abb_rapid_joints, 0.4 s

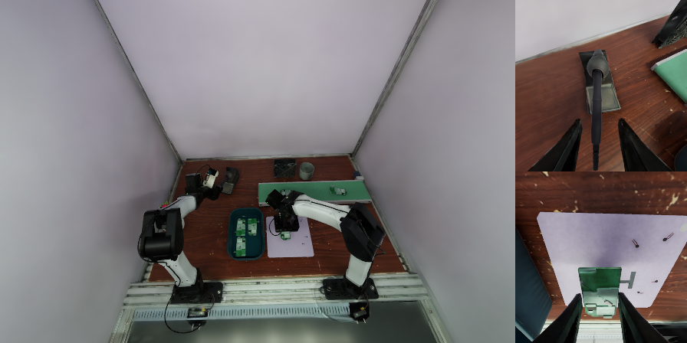R joints 45 105 74 -56 0 44, 233 -69 60, -2 1 -100, 2 -100 -1, 44. L joints 4 100 56 2 22 19, 457 266 101, 69 -34 -63, -44 -90 0, 47. Camera -106 35 898, 64 1 -77, -2 -100 -3
T_ROB_R: MoveAbsJ [44.9,105.2,73.9,-55.8,0.2,43.7], vmax, fine, tool0;
T_ROB_R: g_MoveTo 43.7;
T_ROB_L: MoveAbsJ [3.6,100.0,56.4,2.0,22.0,19.3], vmax, fine, tool0;
T_ROB_L: g_MoveTo 46.9;

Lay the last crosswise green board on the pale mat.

T_ROB_R: MoveAbsJ [48.2,109.3,73.3,-51.2,1.2,48.6], vmax, fine, tool0;
T_ROB_R: g_MoveTo 41.8;
T_ROB_L: g_MoveTo 47.6;
